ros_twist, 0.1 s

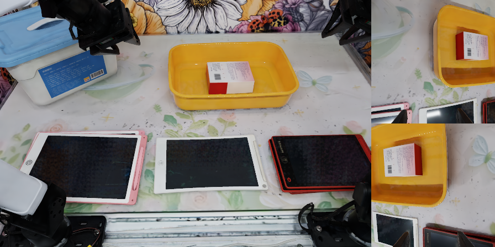R 342 -295 228, 34 35 -87, 0 -93 -38, 50. L 322 167 226, 48 -34 -81, 1 -92 39, 50. Camera -196 42 547, 67 0 -75, -1 -100 -1

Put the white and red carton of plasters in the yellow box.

finished: true
